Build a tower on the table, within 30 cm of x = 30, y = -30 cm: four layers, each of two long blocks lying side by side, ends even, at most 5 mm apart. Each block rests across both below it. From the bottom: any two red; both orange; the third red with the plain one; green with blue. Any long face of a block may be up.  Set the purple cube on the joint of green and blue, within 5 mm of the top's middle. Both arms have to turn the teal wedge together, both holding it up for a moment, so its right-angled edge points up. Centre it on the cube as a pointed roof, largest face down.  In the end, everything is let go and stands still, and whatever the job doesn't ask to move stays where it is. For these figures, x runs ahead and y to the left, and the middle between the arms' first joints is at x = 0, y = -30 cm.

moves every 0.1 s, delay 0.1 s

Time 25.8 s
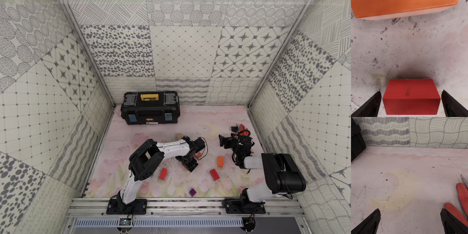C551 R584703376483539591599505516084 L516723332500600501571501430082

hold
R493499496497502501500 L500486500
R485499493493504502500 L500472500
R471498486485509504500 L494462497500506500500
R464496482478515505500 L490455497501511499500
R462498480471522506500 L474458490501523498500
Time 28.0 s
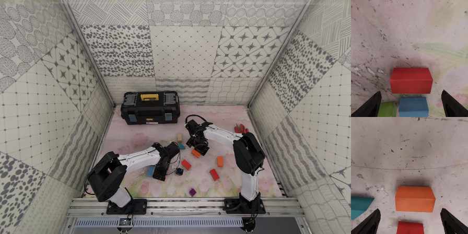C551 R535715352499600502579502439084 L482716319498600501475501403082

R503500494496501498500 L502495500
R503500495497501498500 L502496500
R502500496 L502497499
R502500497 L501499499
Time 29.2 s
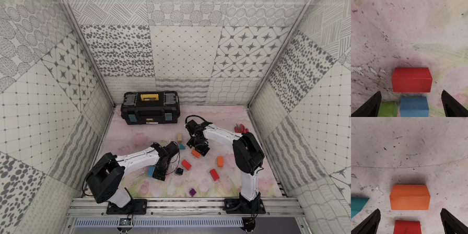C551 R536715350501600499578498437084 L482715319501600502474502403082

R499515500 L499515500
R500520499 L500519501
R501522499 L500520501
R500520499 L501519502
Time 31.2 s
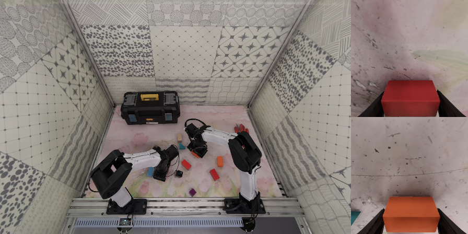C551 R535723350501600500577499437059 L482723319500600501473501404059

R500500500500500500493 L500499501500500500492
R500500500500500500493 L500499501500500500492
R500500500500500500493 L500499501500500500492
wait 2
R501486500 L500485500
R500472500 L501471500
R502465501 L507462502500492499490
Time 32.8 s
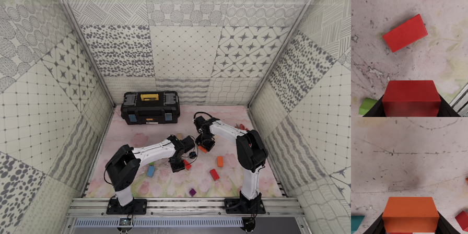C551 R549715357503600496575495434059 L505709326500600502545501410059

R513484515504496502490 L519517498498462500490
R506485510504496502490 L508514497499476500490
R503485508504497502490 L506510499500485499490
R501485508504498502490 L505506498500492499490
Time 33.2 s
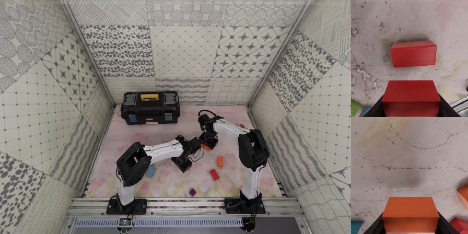C551 R552715359502600496577496436059 L508713326499600500569501427059

R501485508504499502490 L503505497500496499490
R501485507504499502490 L502504496
R501485507504499502490 L502504496
R500485507504499502490 L501504496
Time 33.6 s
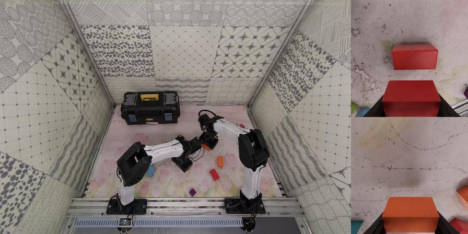C551 R552715359502600497577496436059 L509713326499600501570501429059

R500487506503500502490 L501504496
R500492503 L501504495
R500498499 L501503496
R500502497 L501502497
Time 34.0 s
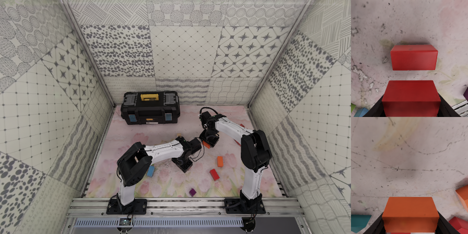C551 R552711361501600500577500436059 L509714325500600501571501430059

R500502498
R499502498
R499502499
R499502499
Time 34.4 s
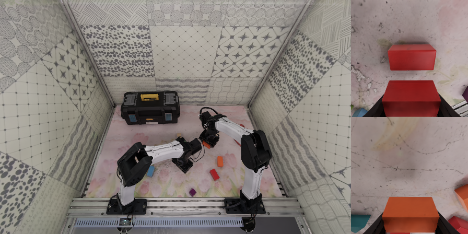C551 R552711361501600500577500436059 L509714325500600500571501430059

R499502499
R499502499
R499502499
R499502499
R499502499 L500506500
R499502499 L500513499501500500490
L501519500
L502521502
L505516506
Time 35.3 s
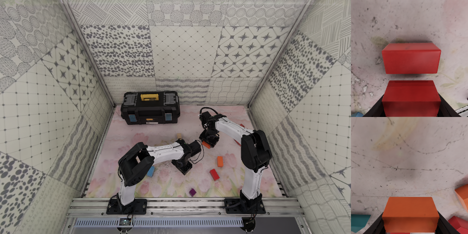C551 R552711361500600500577500436059 L509720324498600500571501429059

L507511508502500498490
L507505508502500498490
L506502508
L505500507
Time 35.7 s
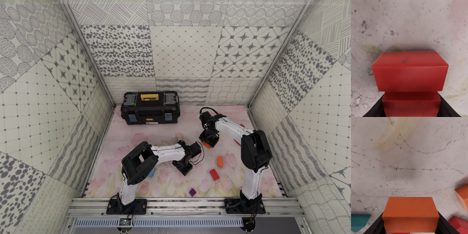C551 R552711361500600500577500436059 L510723325499600500571501429059

L505499508
L505498508
L505498508
L504498507
L504498507
L504498507
L504499506
L503499504
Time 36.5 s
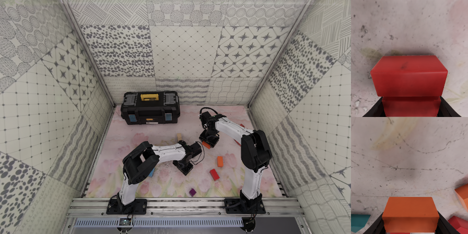C551 R552711361500600500577499436059 L511723325499600500571501429059

L502499503
L501499502
L501499502
hold
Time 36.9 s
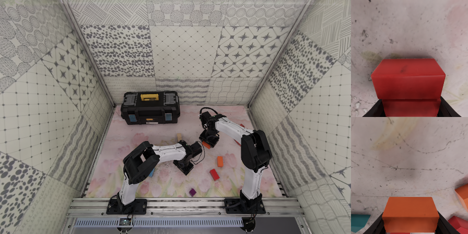C551 R552711361500600500577500436059 L511723326500600501571501429059

hold
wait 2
L499496500
L499494499
L499492499
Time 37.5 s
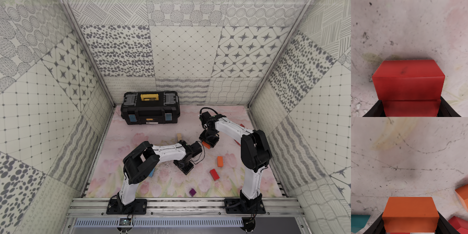C551 R552711361500600500577499436059 L512723326501600501571500429059

L497491499
L496492499
L496494500500499500490
L496496500
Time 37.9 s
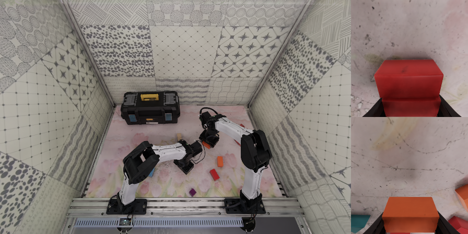C551 R552711361500600500577499436059 L512723327500600501571500429059

L497498499
L498499499
L498500499
L498501498
L498501498
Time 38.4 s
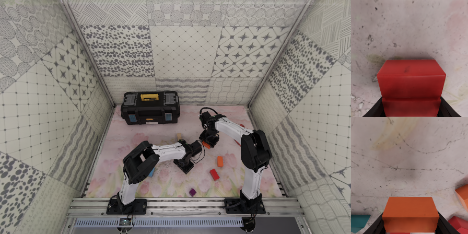C551 R552711361500600500577499436059 L512723327501600501571500430059

L497501498
L497501498
L497501497
L496501497
L496501497
L496501497
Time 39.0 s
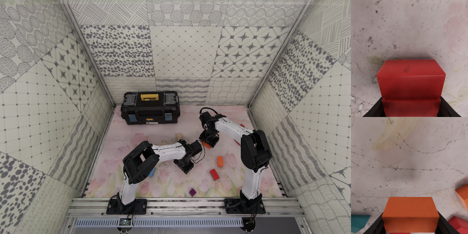C551 R552711361500600500577499436059 L512723327501600502571500430059

L497500498
hold
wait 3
L499496499
L499494499
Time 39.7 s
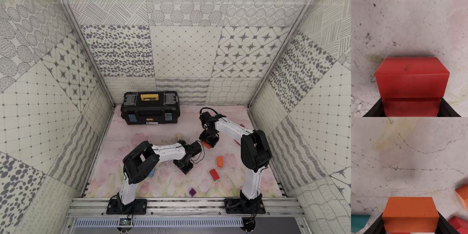C551 R552711361500600500577499436059 L511723327500600501571500430059

L500492500
L501490500
L502492501
L504493502
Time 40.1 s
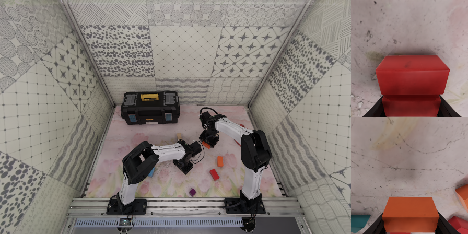C551 R552711361500600500577499436059 L511723326500600501571501430059

L505495503
L506497504
L506498504
L506499504
L506499504
L506500504
L506500504
L506500504
L506500504
L506500504
L505500504
L504500503
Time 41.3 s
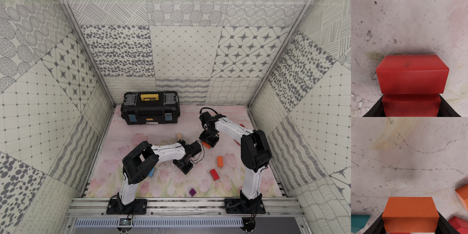C551 R552711361500600500577499436059 L511722327501600501571500430059

L502502502
L501502500
L500502500
hold
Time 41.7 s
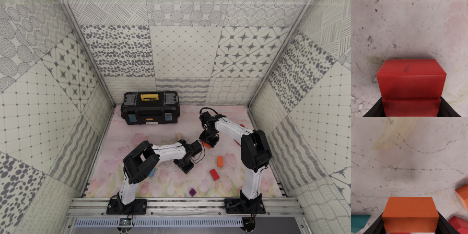C551 R552711361500600500577499436059 L512723327501600501571500430059

hold
hold
L500500500500500500523
L500500500500500500523
L500500500500500500516
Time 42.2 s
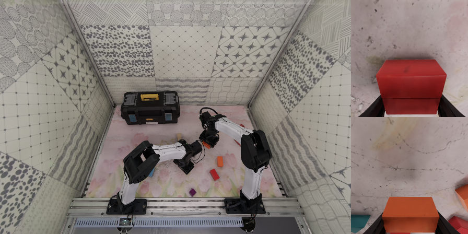C551 R552711361500600500577499436059 L512723327501600501571500430081

hold
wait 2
L500486500
L500472500
L488464506500498500500
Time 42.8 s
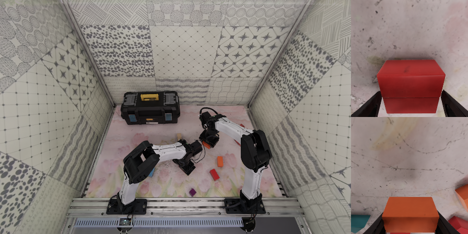C551 R552711361500600500577499436059 L513721328501600502571500430081

L475462511501496500500
R500497490500494500490 L454469525502491500500
R499494480500489500490 L442476537504488499500
R495487459501472500490 L437487549506485498500
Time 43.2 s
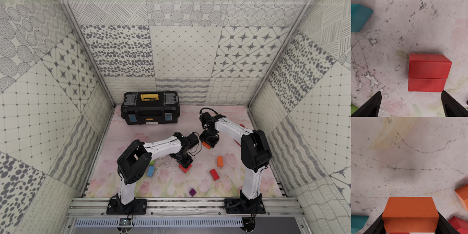C551 R553714358502600497578496438059 L504711337504600504578500438081

R487475445503457502490 L438495555507485499500
R474469440505443503490 L454497565508485498500
R466470442505435504490 L468498572510486497500
R457478448503431502490 L488499574509488497500
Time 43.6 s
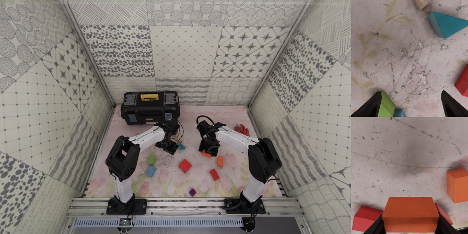C551 R544707337501600499600499490059 L485710360504599511591501458081

R453483451502429501490 L501502573509490497500
R445488467502434500490 L507502554506493498500
R439490482502439501490 L509501537504495499500
R449497500503454502490 L505500517502497500500
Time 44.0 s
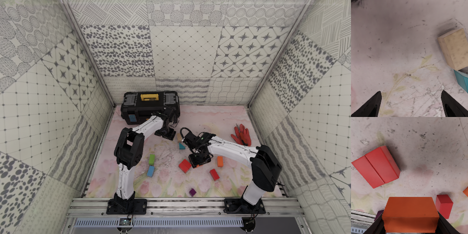C551 R527705325500600499588500548059 L486711378506598518594501465081

R465506505502467501490 L502500507
R485506504501481500490
R491502506502489502490
R492496507503493503490
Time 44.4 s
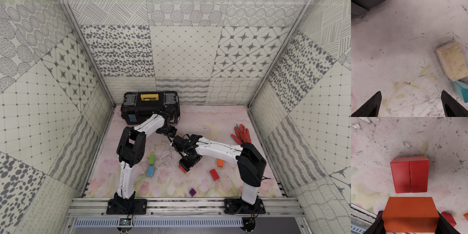C551 R520709325502600498573500568059 L487711379506598519594501466081

R493494507503495503490
R494494505503497503490
R495494505503497502490
R495494505503498502490
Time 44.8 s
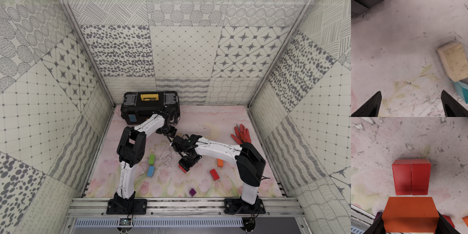C551 R520709326501600499572500569059 L486711379505598518594501467081

R496494505502498502490
R495494504502498502490
R495494504502499502490
R497496503
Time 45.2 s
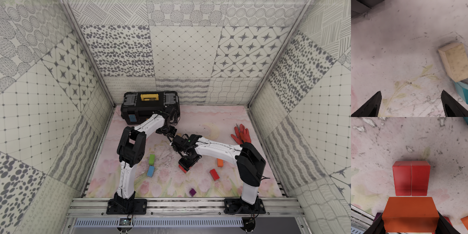C551 R519708327500600500571500571059 L486711379505598518594502467081

R499498501
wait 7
R501503501
R502507502
R502512501
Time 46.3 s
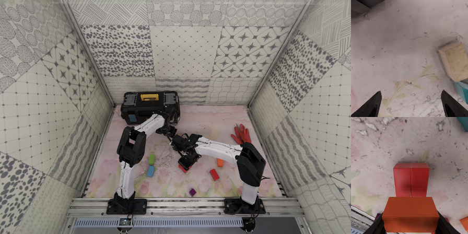C551 R518709327500600501571500571059 L486711379505598518594502467081

R502518500
R503519499
R502519499
R502517499
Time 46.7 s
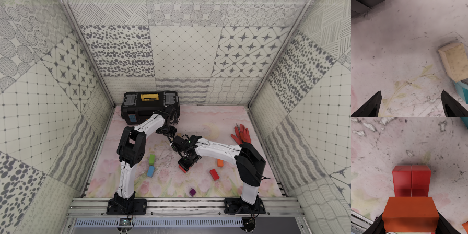C551 R518712327499600502571500571059 L486711379505598518594502467081

R502516499
R503514499
R504513498
R505512498498500497490
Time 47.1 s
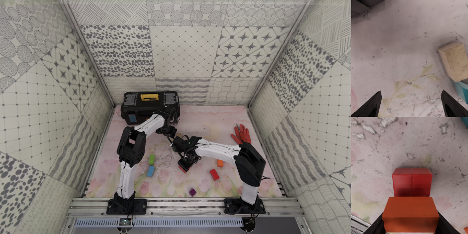C551 R518712327497600503571500571059 L486711379505598518594502467081

R505512497498500497490
R505512497498499497490
R505512497498500497490
R505510498498500497490
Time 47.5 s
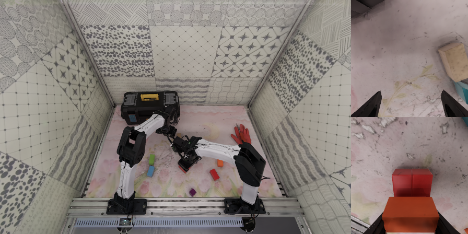C551 R518713327498600502571500571059 L486711379505598518594502467081

R503507499
R502504500
hold
hold
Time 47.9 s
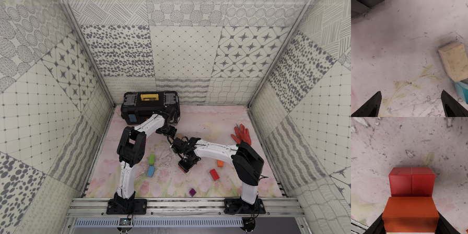C551 R519715327500600501571499571059 L486711379505598518594502467081

hold
hold
R500500500500500500525 L500500500500500500471
R500500500500500500525 L500500500500500500471
R500500500500500500517 L500500500500500500485
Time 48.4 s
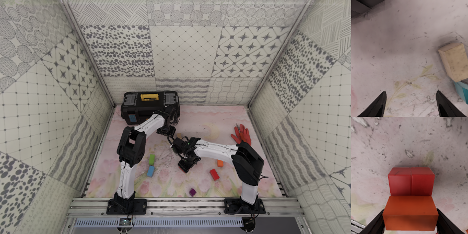C551 R519715327500600501571499571082 L486711379505598518594502467053

hold
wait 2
R500486500 L504498500500498500500
R500472500 L508496500500497500500
R509463503500497501500 L518494501501491499500
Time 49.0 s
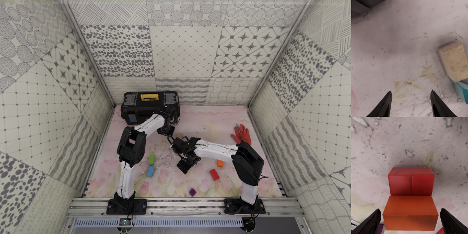C551 R519714327501600500571499571082 L487711380505598519595501467053

R519458506501494501500 L526493501501485499500
R543466508501486501500 L533494501501478499500
R559472510501479501500 L536496502501472499500
R573484510500472500500 L531503501501471500500
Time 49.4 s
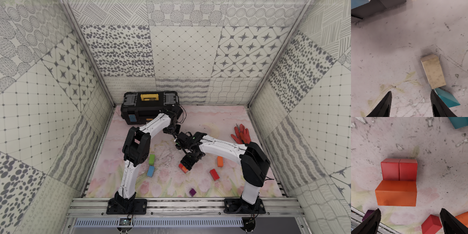C551 R529706331499600501565499576082 L500708381505597522598500481053

R576491509500466499500 L524510500501471501500
R574498509500462500500 L510516499500475501500
R572501510501459500500 L501518500500480502500
R562509511501461501500 L495514501500485502500
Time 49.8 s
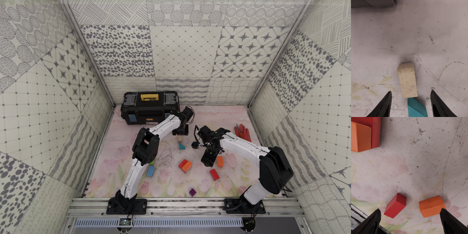C551 R556706334502600499543500590082 L508712380501597523600499502053

R552517512502463502500 L494511502501490502500
R531520509503470502500 L495508502501494501500
R515519507504477503500 L496506502501496501500
R502510508505484503500 L496506501501497501500
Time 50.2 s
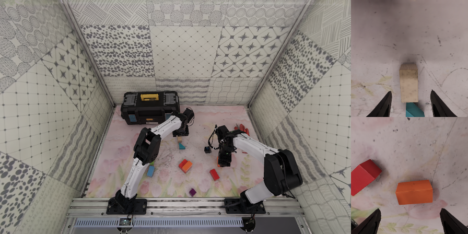C551 R572714336502600497519502598082 L508714381499597523600499508053

R497505507504490503500 L495506500501497502500
R496501506503495503500 L495507499500498502500
R497500502501498502500 L494506499500498502500
R497500500 L494507498
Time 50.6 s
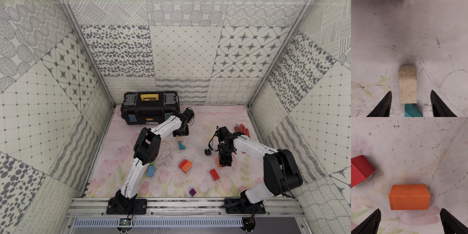C551 R571715338501600501511499599082 L508714381499597523600499509053

R498499498 L495505499
R498499498 L497502500
R498499498 L499499502
R498499498
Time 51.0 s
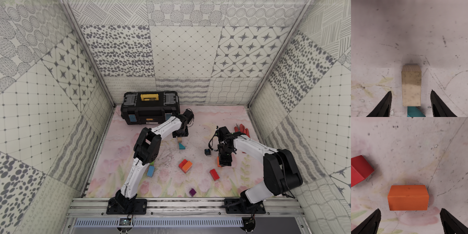C551 R571715338501600501510499599082 L507716381497597523599500511053

R498499498
R498499498
R498499498
R498499498
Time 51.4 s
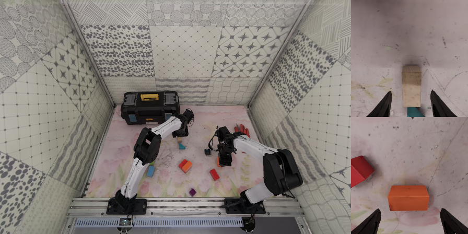C551 R571715338500600501510499599082 L507716381497597524599500511053

R499499499
hold
hold
hold
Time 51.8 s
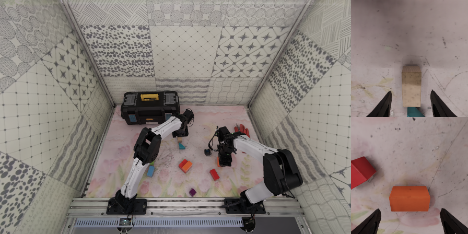C551 R571715337500600500510500599082 L507716381497597524599500511053

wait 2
R499504500 L500504500
R499508500 L501508500
R499514500 L501514500
R499519500 L501518500
R499520502 L501519501
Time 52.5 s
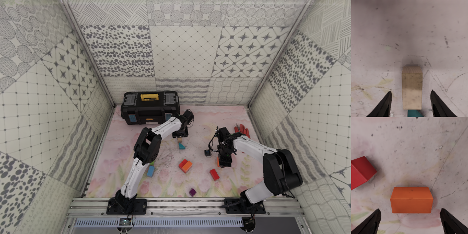C551 R571718336500600500510500599082 L507718380497597523599501511053

R498519503 L501518501
R498514505 L502515502
R498510504 L502513502
R498507504 L501510502
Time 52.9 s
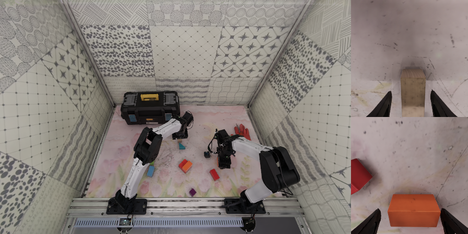C551 R571722337500600500510500599082 L507721380497597524599500511053

R499505502 L501508501
R499505501 L500507500
R499505501 L500507499
R499505501 L500507499
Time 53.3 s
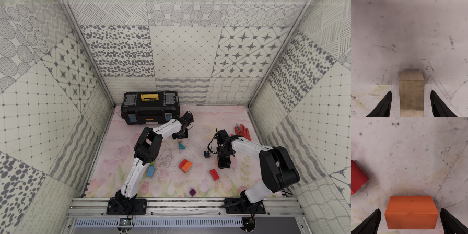C551 R571722337500600500510500599082 L507722381498597524599500511053

R499504501 L500506499
R499502500 L500505499
hold
hold
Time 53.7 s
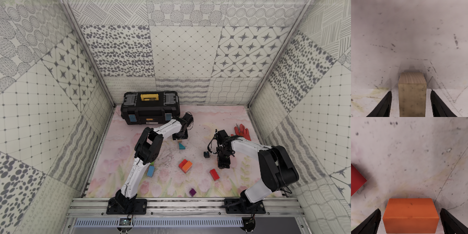C551 R571723337500600501510499599082 L507723380497597523599501511053

hold
hold
R501500499500500500469 L500499500500500500468
R501500500500500500469 L500499500500500500468
R500500500500500500483 L500499500500500500483
